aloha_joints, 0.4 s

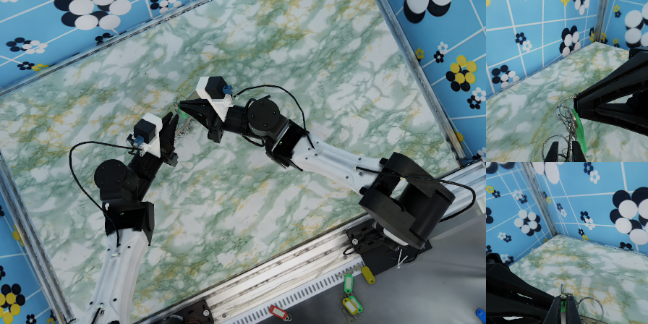R joints 29 116 64 48 -21 17, 463 25 181, 64 77 -7, 72 -62 -31, 3. L joints -17 107 57 35 32 7, 457 66 159, 62 -75 -24, -77 -64 2, 10. Camera 281 -23 815, 4 -2 -100, -42 -91 0
[-0.301, 1.863, 0.988, 0.608, 0.559, 0.129, 0.11, 0.514, 2.027, 1.121, 0.841, -0.362, 0.295, 0.03]

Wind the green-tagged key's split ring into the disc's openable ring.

[-0.301, 1.862, 0.988, 0.608, 0.559, 0.129, 0.10, 0.514, 2.027, 1.121, 0.834, -0.362, 0.295, 0.00]
